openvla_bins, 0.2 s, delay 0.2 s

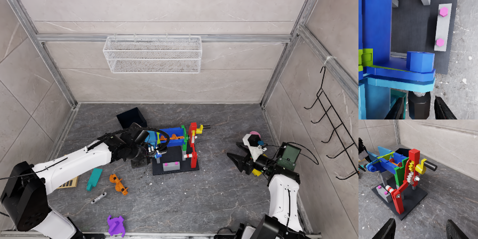R 214 118 759, -71 -34 61, 68 -56 48, 60. L -136 158 840, 27 31 91, 20 91 -37, 38. Camera 873, 0 -65 -76

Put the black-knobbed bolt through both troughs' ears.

128 128 128 128 128 128 164 128 129 128 128 128 128 0
